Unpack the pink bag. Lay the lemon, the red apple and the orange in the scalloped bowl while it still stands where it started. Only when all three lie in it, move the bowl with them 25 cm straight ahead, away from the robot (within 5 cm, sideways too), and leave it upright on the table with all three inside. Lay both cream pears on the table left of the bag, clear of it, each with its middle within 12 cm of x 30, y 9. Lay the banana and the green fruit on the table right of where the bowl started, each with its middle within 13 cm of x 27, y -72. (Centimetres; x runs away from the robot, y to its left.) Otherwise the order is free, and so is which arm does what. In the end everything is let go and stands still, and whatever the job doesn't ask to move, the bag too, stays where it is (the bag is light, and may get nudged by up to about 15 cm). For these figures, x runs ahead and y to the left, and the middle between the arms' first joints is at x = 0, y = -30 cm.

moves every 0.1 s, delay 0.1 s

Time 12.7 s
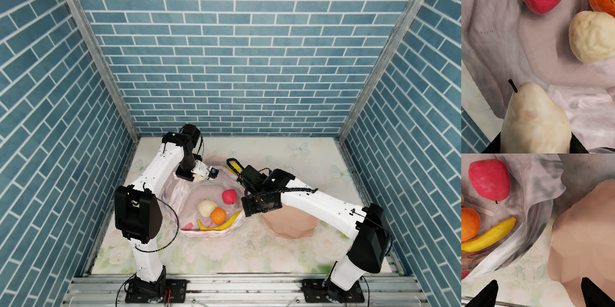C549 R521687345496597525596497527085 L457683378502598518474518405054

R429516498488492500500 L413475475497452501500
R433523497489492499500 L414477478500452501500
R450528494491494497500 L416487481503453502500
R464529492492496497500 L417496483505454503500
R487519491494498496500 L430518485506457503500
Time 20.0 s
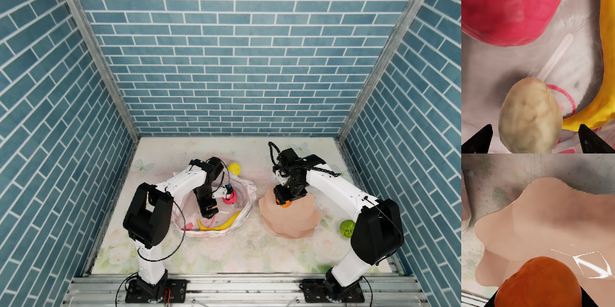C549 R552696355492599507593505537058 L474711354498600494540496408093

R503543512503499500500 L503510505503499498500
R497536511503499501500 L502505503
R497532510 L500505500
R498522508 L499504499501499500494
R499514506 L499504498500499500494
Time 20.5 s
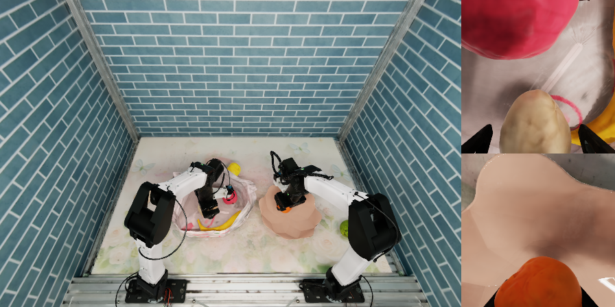C549 R555710356492599507593504538058 L475714355499600497540498408092

R499509504501500500526 L499502499500500500488
R500508503500500500526 L500501500500500500488
R501508501499500499517 L500500500500500500488
R501508500 L499500500500500500488
R503494498 L499489499500500500488
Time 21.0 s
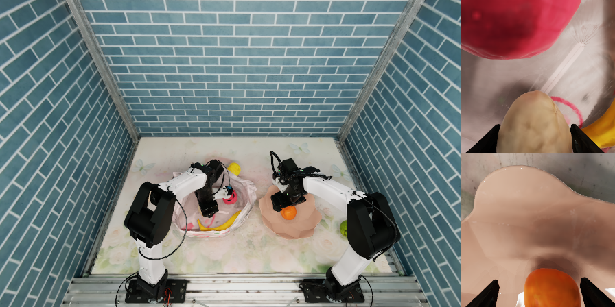C549 R554711357492599509592504538083 L475715355499600497541497409072

R504479497 L499478499500500500488
R504453495501494498500 L500456500501497500488
R503429496504489498500 L500436501501494500488
R493414497507476495500 L491418499502488499488
R484410494508466492500 L481410492501483500494
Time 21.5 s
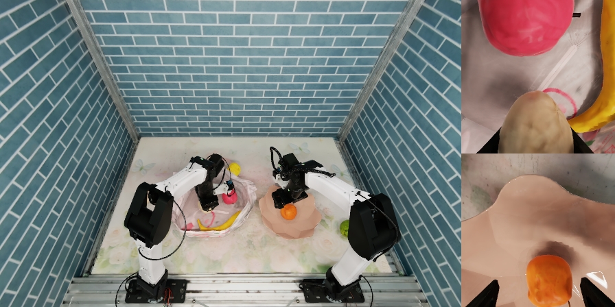C549 R554701358492599509590504543083 L476705357500600497543498410060

R468429492507457488500 L459418481499477501494
R458450490505454485500 L441429476497473501494
R454478493503453481506 L423452470496470502504
R453494499503454479506 L417468470496470502500
R453501504505454480505 L417484470497470501500
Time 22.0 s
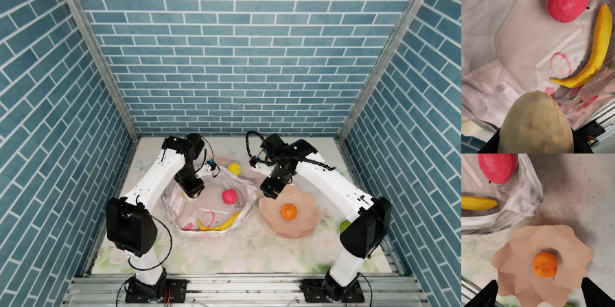C549 R536677359494598518555489583087 L459679354501600500568499427060

R452500508508454481500 L418496470498471501500
R451502510510454483500 L422508473499472501500
R449505511510453483500 L425515477500474500500
R447514511509453482500 L434528484502477501500
R446522512509453480500 L440539489504480501500
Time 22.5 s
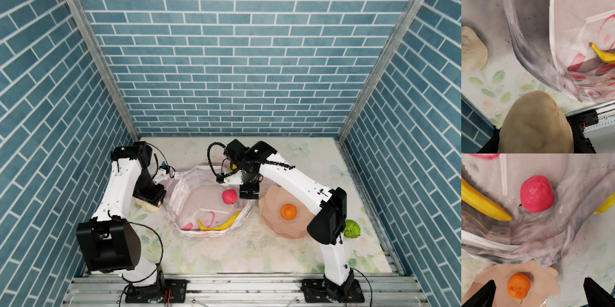C549 R513681362500597524496476597090 L427682343502600494593496464060

R456539510507456480500 L458542495505486502500
R467551508506459479500 L469539501506489503500
R484543506502470482500 L482521508508495503500
R492530507500480485500 L488507510507498503500
R497514506501489490500 L491498508506499503500
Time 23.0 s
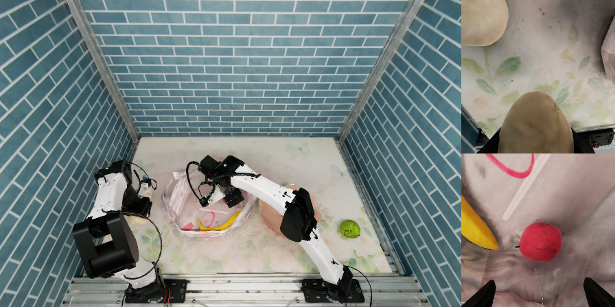C549 R498699364507596528446481582090 L414698339504600494598495482060

R499500504502494494500 L494496505504500502500
R503492500502497496500 L495496502503500502500
R502491500502498497500 L496496500
R502493499502499497500 L496496499
R503495499502499497500 L497496499
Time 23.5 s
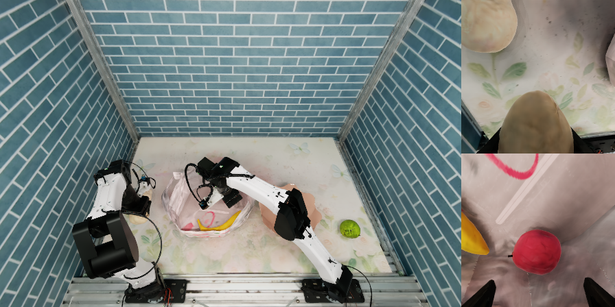C549 R497702366509595528440483578090 L413698341503600497598497483060

R502498499501499497500 L498497499
R501499498
hold
hold
hold
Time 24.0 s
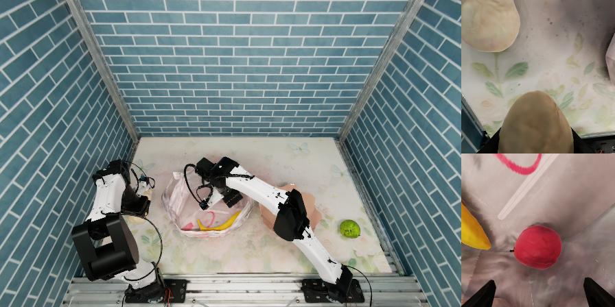C549 R497701365512595529439484577090 L412697341502600498598498482060

hold
hold
R500514504 L497514499499497500500
R501526508500500502500 L494528498499495500500
R503539511 L495538499499493500500
R503540515501500503500 L496541502500493500500
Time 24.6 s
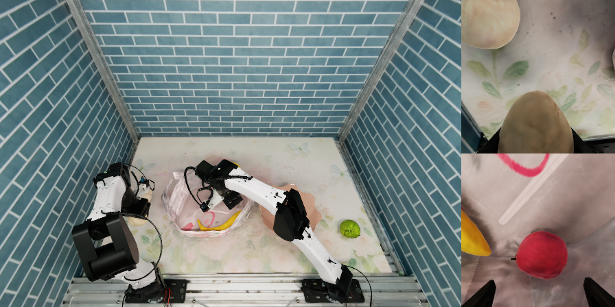C549 R498707365514595528438487577090 L412701339502600497599498484060

R499527519503500506500 L497538507501495500500
R499520519503501506500 L497534508501496500500
R498510514503501506500 L497523508501497500500
R498504509502501505500 L497513507
R499502504500500503500 L498507505501498500526
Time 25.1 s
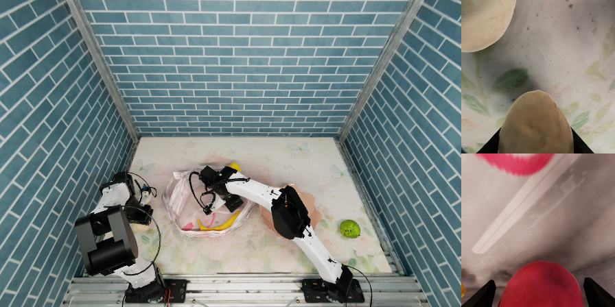C549 R499718369513595529438485577090 L411713339502600497599498487060

R500499503 L500506503499498500526
R501499503500500502494 L501506501499498499517
R501498503500501502494 L501506500498498499500
R501499502499501502488 L501494500
R502498501499501502488 L501481500
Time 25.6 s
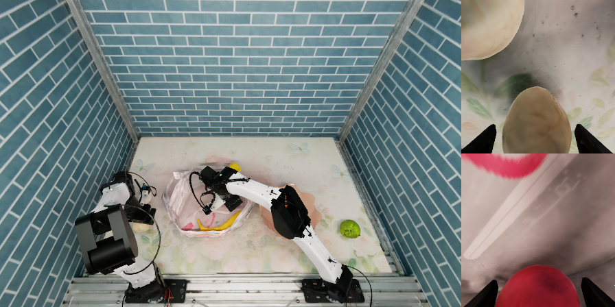C549 R498718370511595530438483576083 L410713340501600498599499488086

R501498500499501501488 L498459501
R500498499500500501488 L495443502
R498485495501500501488 L487433498
R497474491501500501488 L480429493
R497451484501500500488 L482439488
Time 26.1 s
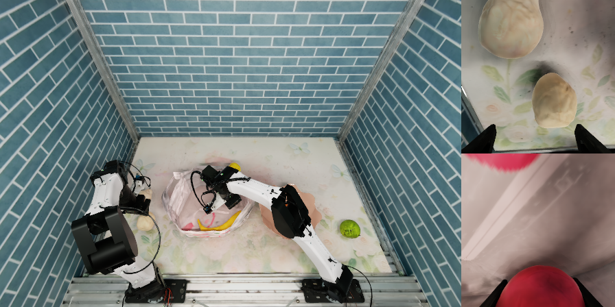C549 R499719370511595529438484577063 L406698344500600500600500491086

R496430479501500501488 L488451487496503498500
R503412471501498503488 L499474486494504497500
R516408462500497502494 L503490488494504496500
R543423456496494500494 L504497490495503497500
R559440456494492500494 L502498494497502498500
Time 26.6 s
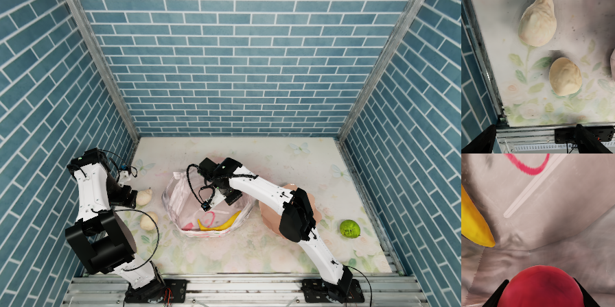C549 R500696363508595529437482575061 L401683342500600500600500491086

R574469458491489499504 L501497497
R575487465491486500500 L501497498
R573505474492486502500 L500497499
R566513479494485504500 L500497500
R549519484496486505500
